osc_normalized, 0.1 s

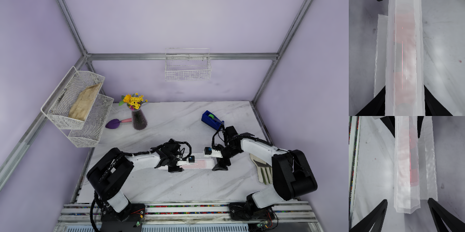R 228 -151 63, -6 52 -85, 100 1 -7, 84. L 226 20 35, 15 -52 -84, -98 0 -18, 55. Camera -128 65 882, 64 -1 -77, -1 -100 0

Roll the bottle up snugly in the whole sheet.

[-0.041, 0.074, -0.020, 0.010, -0.233, -0.027, -0.80, 0.017, -0.006, 0.020, -0.004, 0.199, 0.007, 0.06]
